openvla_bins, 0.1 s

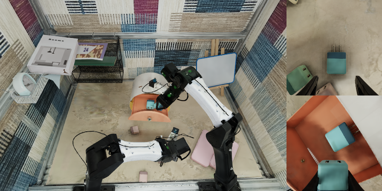R 85 51 797, -41 56 72, 60 -43 68, 41. L 137 282 840, 21 18 96, 91 34 -26, 62. Camera 885, 0 -63 -77

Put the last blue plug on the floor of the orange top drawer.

128 128 128 128 128 128 84 128 128 128 128 128 128 180
